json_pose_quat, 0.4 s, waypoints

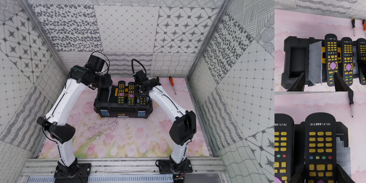R 416 -121 213, 50 0 -87, -4 -100 -2, 50. L 418 102 316, 52 -22 -83, -4 -97 23, 46. Camera -86 -51 896, 60 -4 -80, -3 -100 2
{"right": {"position": [0.416, -0.121, 0.213], "rotation": [0.006, -0.966, 0.021, -0.257], "gripper": 0.050}, "left": {"position": [0.418, 0.102, 0.316], "rotation": [0.119, 0.956, 0.011, 0.268], "gripper": 0.046}}

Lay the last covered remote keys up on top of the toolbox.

{"right": {"position": [0.415, -0.124, 0.205], "rotation": [-0.008, -0.967, 0.020, -0.254], "gripper": 0.030}, "left": {"position": [0.418, 0.105, 0.304], "rotation": [0.092, 0.963, 0.003, 0.253]}}
